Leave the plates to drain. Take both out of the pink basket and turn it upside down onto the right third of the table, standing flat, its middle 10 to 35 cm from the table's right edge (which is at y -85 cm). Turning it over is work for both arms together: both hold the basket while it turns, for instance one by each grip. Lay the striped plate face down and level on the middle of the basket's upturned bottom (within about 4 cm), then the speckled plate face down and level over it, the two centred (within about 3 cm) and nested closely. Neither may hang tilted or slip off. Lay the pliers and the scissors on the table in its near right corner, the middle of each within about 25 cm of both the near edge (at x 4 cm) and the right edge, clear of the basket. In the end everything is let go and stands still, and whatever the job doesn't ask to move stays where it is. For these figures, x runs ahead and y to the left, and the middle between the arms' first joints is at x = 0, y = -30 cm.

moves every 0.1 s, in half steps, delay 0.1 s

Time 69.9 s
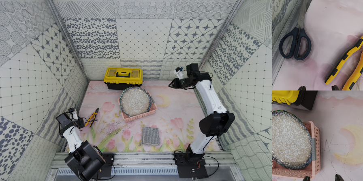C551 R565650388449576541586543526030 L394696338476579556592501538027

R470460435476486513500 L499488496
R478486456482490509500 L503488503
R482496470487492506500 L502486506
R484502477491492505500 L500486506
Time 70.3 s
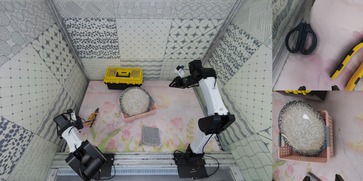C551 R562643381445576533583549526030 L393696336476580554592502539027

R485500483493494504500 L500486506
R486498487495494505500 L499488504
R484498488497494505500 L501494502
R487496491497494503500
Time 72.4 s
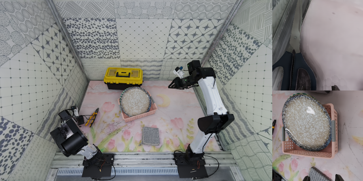C551 R560644379442577528581552526030 L387713352483581556595499530027

L490524511503496505500
L499522504
L504524499
L509522494
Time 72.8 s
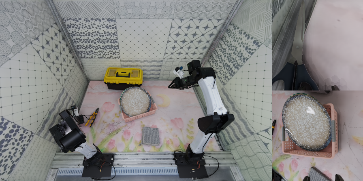C551 R560644379442577528581552526030 L385715355481579558595500530027

L509520494
L509516494
L509516494
L508516492496496499500
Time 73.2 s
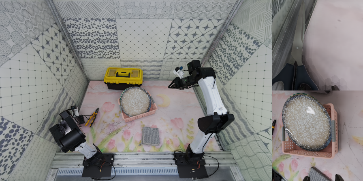C551 R560644379442577528581552526030 L384715355481579559595501530027

L508516492496498499500
L509514494
L507512494
L507512494
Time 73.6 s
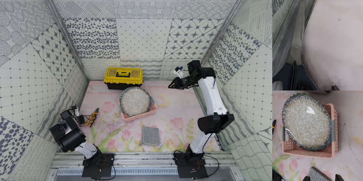C551 R560644379442577528581552526030 L385716355480578559595501531027

L506512492495498495500
L506512492495500495500
L506512492495500495500
L506512492495500495500
L506510492495500497500
L506510492495500497500
L506510492495500497500
L506510492495500497500
L508508492495500497473
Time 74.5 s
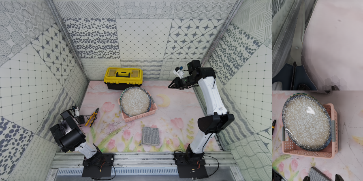C551 R560644379442577528581552526030 L385716355479578559595502532027

L508504490495500495473
L510504489495500495490
L507504488495500495492
L507504488495500497492
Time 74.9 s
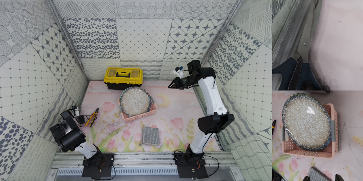C551 R560644379442577528581552526030 L385716355479578559595502532010

L507504488495500497492
L507504488
L507504488495500495492
L508504490
L508504490
L508504490
L506504492
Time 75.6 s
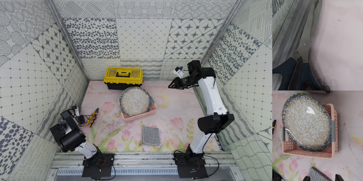C551 R560643379442576528581552526030 L385716355479579558595502532010

L507504494
L505504495
L503504495
L503504495
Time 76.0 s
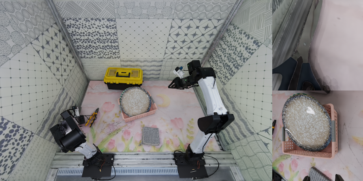C551 R560643379442576528581552526030 L385716355480579558595501532010

L503504497
L503504497
L503504497
L503504497
L503502497
L503502497
L501504498
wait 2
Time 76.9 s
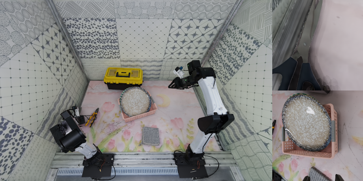C551 R560643379442577528581552526030 L385716354480579557595501532010

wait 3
L507500494497500497492
L512496491495500495492
L517478487492500494492
L521462484492498492492
L524432496495498495492
L522404511
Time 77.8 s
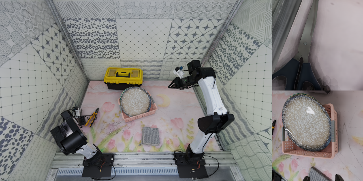C551 R560643379442577528581552526030 L389716351484583554595498531010

L538382533509504510492
L547366552519506516492
L573360563526512518492
L592360565530516519492
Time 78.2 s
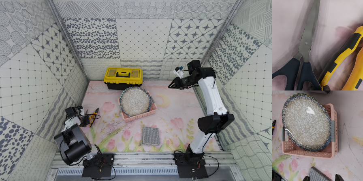C551 R560643379442577528581552526030 L404709347492590542596496526009

L612368549531520516492
L621374536535522514492
L625374525540524510492
L629378519543528505492
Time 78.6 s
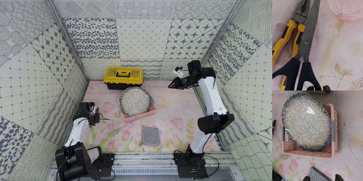C551 R560643379442577528581552526030 L427698346497590543600500507009

L634382528544534501492
L637384542544538494492
L650382566545542490492
L665378584547546483492
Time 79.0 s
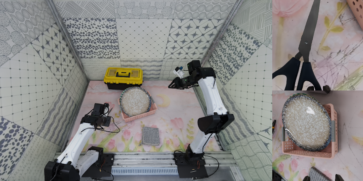C551 R560643379442577528581552526030 L451692341508590544598502478009

L682388584544546480492
L695394578541546477492
L706398567542544472492
L714396559541544466492
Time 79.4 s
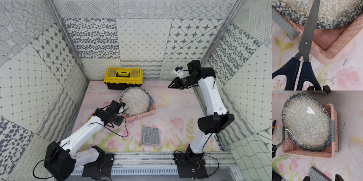C551 R560643379442577528581552526030 L476689342520590538586503448009

L719398551538540463492
L724400548535536460492
L732406548532532458492
L737412549530530457492
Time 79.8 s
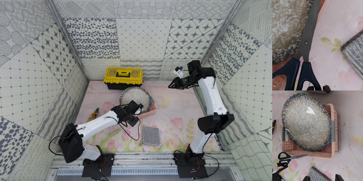C551 R560643379442577528581552526030 L504688340529590531568503427009

L739422544527526455492
L742428537527526453492
L740442521523526455492
L739450511521526455492
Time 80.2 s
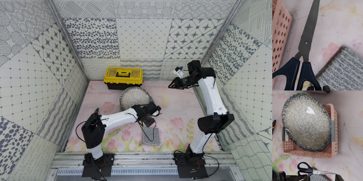C551 R560643379442577528581552526030 L533692339534590526555503416009

L731460505519522456492
L726466500517520456492
L716474504515516457492
L712478510515514457492
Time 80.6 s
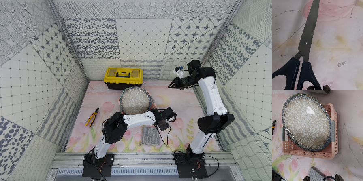C551 R560643379442577528581552526030 L559701335538590522543504410009

L694482514513510457492
L678486515513508457492
L649484514511506458492
L630482515511504458492
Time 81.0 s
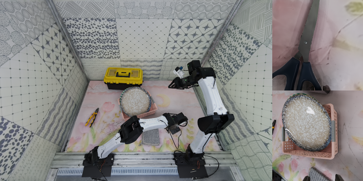C551 R560643379442577528581552526030 L578712333541589520538504408009

L606470517510502460492
L587476516509502463492
L570476512508500467492
L563480512506500469492
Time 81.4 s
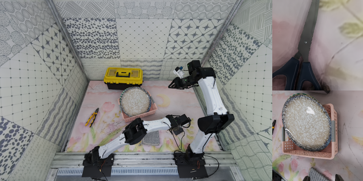C551 R560643379442577528581552526030 L587716334545587521537504407009

L561480511507500471492
L558480509505502474492
L558480509505502474492
L558480509505502474492
L556480510505500474492
L556480508505500474492
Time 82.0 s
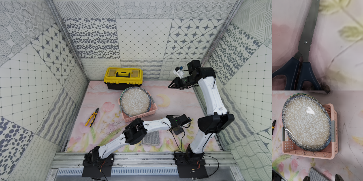C551 R560643379442577528581552526030 L588716334546586522537503407009

L552480507505502474492
L550482507504502476492
L545482507505502478492
L536482505504500482492
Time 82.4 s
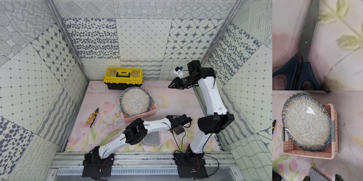C551 R560643379442577528581552526030 L591716335550584523537503407009

L526484503503500487492
L518486504501500489492
L515486502502500491492
L511486501500500494492
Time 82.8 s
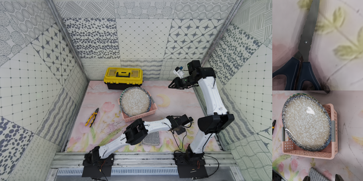C551 R560643379442577528581552526030 L594716335554581523537502407009

L507486502
L505488503
L505488503
L504488501
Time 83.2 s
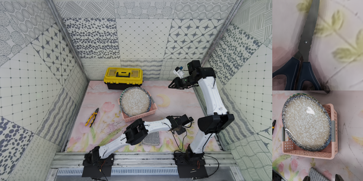C551 R560643379442577528581552526030 L594715335554581523537502407009

L502488501
L502488501
L502490501
L502490501
L502490501
L502490501
L502490501
L502490501
L503490503
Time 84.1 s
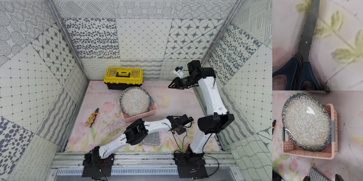C551 R560643379442577528581552526030 L594715335555581523537501407009

L501490504
L501492504
L501494502
L501494502
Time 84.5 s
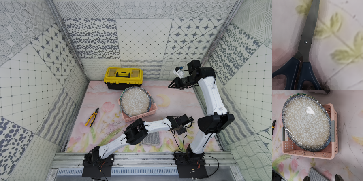C551 R560643379442577528581552526030 L595715335555580523537501407009

L501494502
L501496502
L499496502
L499496502
L499496502
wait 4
L500496500502500499514
L500496500502500499514
L496490499500500500512
L493482498
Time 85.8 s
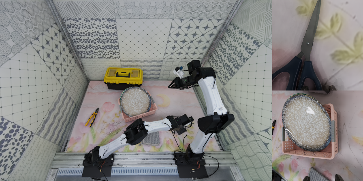C551 R560643379442577528581552526030 L595715335555580523537501407021

L488454501501498498500
L483428505502498493500
L466388511507496486500
L453356519509494479500
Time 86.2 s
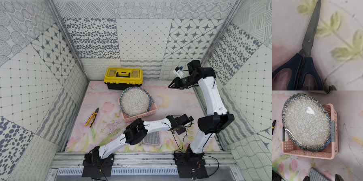C551 R560643379442577528581552526030 L593712334555580523537501407022

L423350529510490477500
L402358535512488474500
L369388545509482481500
L354412549507480488500
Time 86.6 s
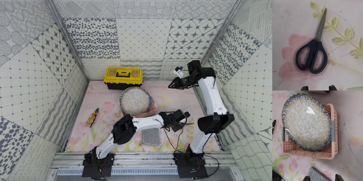C551 R560643379442577528581552526030 L582695334559576526539501408022

L346430550504478493500
L343438546503478495500
L337448539503478497500
L333456532501476498500
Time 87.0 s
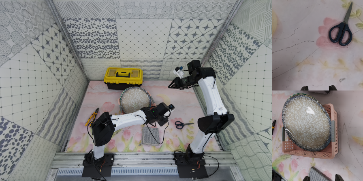C551 R560643379442577528581552526030 L553682342558574535551501414022

L327474517500476500500
L324488506499476502500
L322504502497474505500
L325514505495470505500
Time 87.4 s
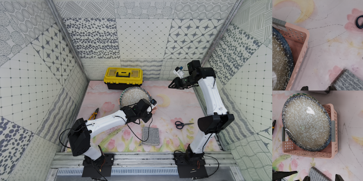C551 R560643379442577528581552526030 L524676347553572544564501423022

L327520513493464506500
L329524517491460506500
L329524517491456506500
L327524513491452506500
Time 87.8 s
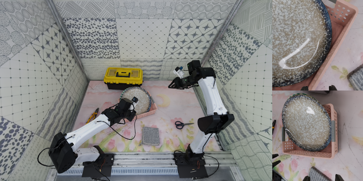C551 R560643379442577528581552526030 L495676351540573555580501440022

L327526496489450505500
L327528486488448503500
L338534469488454503500
L350538459488462503500
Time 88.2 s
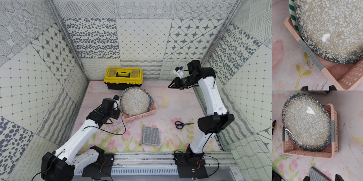C551 R560643379442577528581552526030 L465677354520574564595502468022

L375544459486482504500
L391546465486498504500
L407546479488522503500
L418546489492540500500
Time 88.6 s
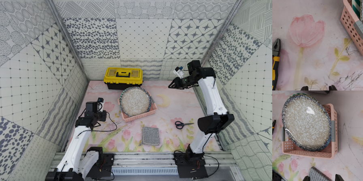C551 R560643379442577528581552526030 L440681350505577564599504488022

L416542496501546496500
L413532498510548491500
L417516497520540490500
L421496500530532494500
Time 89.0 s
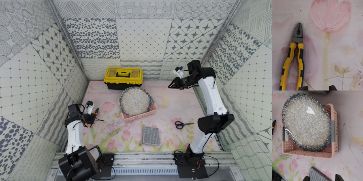C551 R560643379442577528581552526030 L420690348511580559598500480022

L446490500528522495500
L463492500521514494500
L486490504517512495500
L498488507514510496500
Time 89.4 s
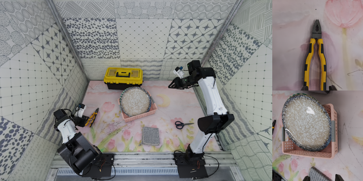C551 R560643379442577528581552526030 L408692346516575564597501475022

L506488509511508495500
L506490509509506494500
L506492507507506494500
L505492505507504494500
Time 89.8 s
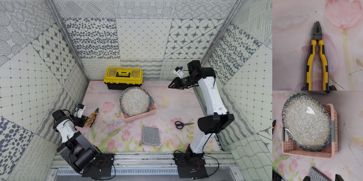C551 R560643379442577528581552526030 L408691346517574565596502473022

L505494503505502495500
L504496501
L504498501
hold
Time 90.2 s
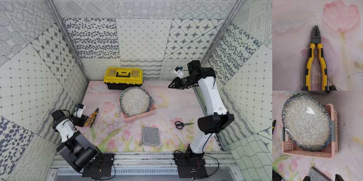C551 R560643379442577528581552526030 L408690347519571567596501472022

hold
hold
L493506512501498504539
L486512526503496505539
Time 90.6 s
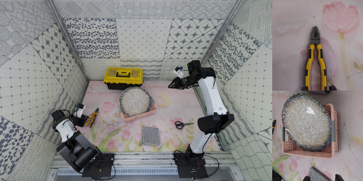C551 R560643379442577528581552526030 L409690347520571567596500471031

L484528550506496509520
L485544566506494509500
L501572572504496507500
L511590574501496504500
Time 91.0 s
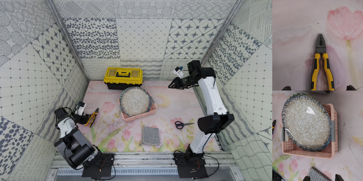C551 R560643379442577528581552526030 L408693355520569570595503470060

L515592562499496502500
L512584553499496504500
L503562534499494504500
L503550520499494504500
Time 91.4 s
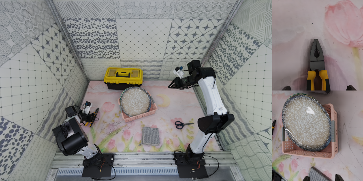C551 R560643379442577528581552526030 L413708363524570567595499468060

L500536508497494505500
L502530501497496505500
L501524498495496503500
L500520494495496503500
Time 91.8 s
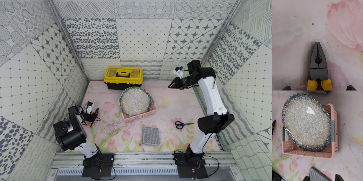C551 R560643379442577528581552526030 L413711366523570568595500468060

L502520491495496503500
L502518493495496503500
L502518491495496503500
L502518491495496503500
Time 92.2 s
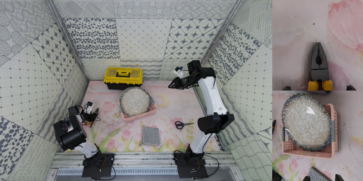C551 R560643379442577528581552526030 L413712366523570568595500468060

L502516491
L499510496
L498504501
hold
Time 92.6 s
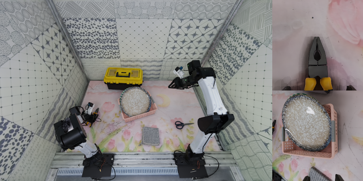C551 R560643379442577528581552526030 L413714365521572566595501470060

hold
L502500499499500498460
L502500499499500498460
L502500499499500498460
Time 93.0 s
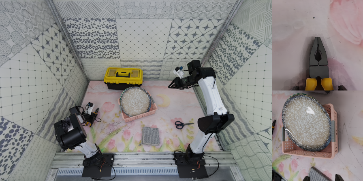C551 R560643379442577528581552526030 L413714365520572567595501470039

L501500498500500500464
L501500498500500500464
L501500498500500500464
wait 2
L503492497499502498490
L507484494497502495490
L507462494497500495490
L509442494494500493490
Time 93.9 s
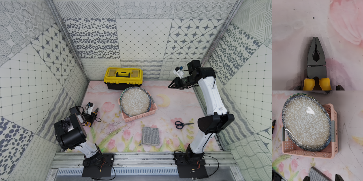C551 R560643379442577528581552526030 L413714365521572566595500470037

L511412495495496497490
L510386506499490502490
L532372502500484506490
L552376492496476507490
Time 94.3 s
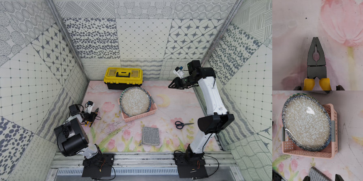C551 R560643379442577528581552526030 L416706362521576562596496472037

L583392463493470506490
L598402441493462506490
L602408425505464505490
L600420417513468503490
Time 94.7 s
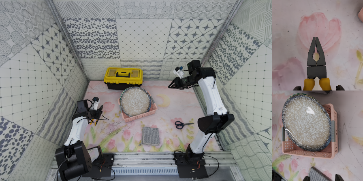C551 R560643379442577528581552526030 L433689357513577562598501478037

L598432434517482495490
L601432461523496492490
L617434496520514490490
L636434520520528490490
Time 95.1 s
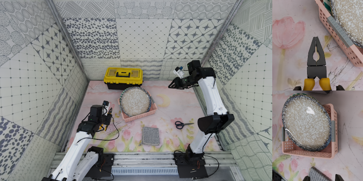C551 R560643379442577528581552526030 L455681345517573566596501474037

L653432532518536491490
L668420540522538488490
L681416533527540485490
L686414521528540480490
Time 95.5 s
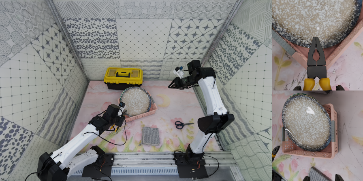C551 R560643379442577528581552526030 L481682343532577555586501449037

L689414512527540476490
L693416509524538475490
L697418508524536473490
L701420508523534471490
